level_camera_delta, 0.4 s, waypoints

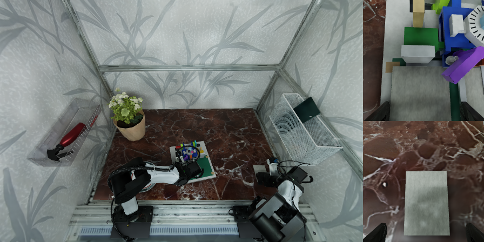R 474 850 305, 3 82 57, 100 0 -6, 91. L -3 867 355, -2 81 59, 98 -11 18, 81. Camera 902, 0 77 64, 100 1 0

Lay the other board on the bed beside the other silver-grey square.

R500500500500500500501 L497497499499501494499
